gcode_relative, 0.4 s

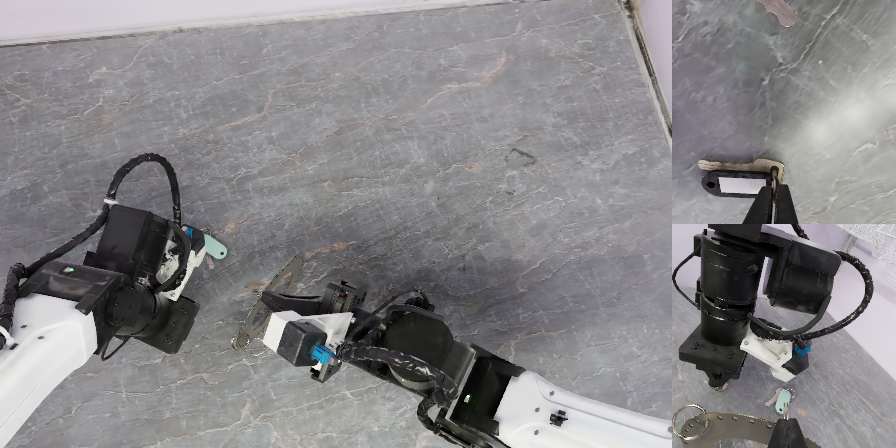R 242 61 175, 50 85 -16, 83 -42 37, 2. L 262 214 30, 7 -4 -100, -50 -87 0, 2. Camera 127 3 741, 33 -3 -94, -11 -99 0

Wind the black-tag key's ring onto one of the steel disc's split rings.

T1 G91 G1 X0.6 Y2.8 Z-1.9 A-4.3 B-10.0 C1.9 S0.0
T2 G91 G1 X5.1 Y3.4 Z29.6 A0.0 B0.2 C0.0 S0.0
